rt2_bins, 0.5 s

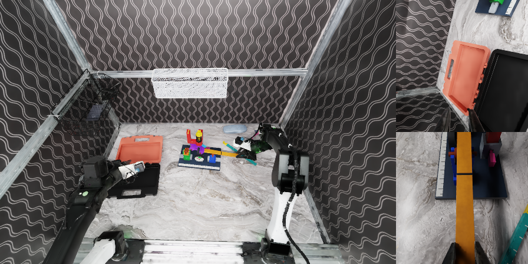R 435 -231 91, 8 72 -69, 99 -11 -1, 19. L 294 286 221, 81 -16 -56, -58 -29 -76, 22. Camera -82 -44 870, 66 4 -75, 3 -100 -3

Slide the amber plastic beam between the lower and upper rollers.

0 129 138 128 129 128 128 255 128 128 128 128 128 128 197
